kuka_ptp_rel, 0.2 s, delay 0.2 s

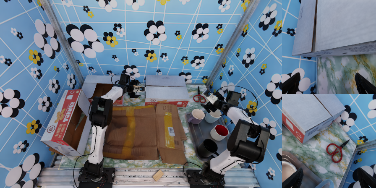R joints -23 95 62 -11 -33 -62, 439 -396 163, 77 24 -59, 57 -68 47, 92. L joints -13 133 107 -16 31 80, 572 83 117, 49 -65 -59, -76 2 -65, 92. Camera -124 62 886, 64 1 -76, 2 -100 1

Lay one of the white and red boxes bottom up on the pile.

R: PTP_REL {A1 1.54, A2 10.67, A3 13.21, A4 -7.92, A5 -3.04, A6 -12.79}
R: GRIP(92.6)
L: GRIP(92.6)
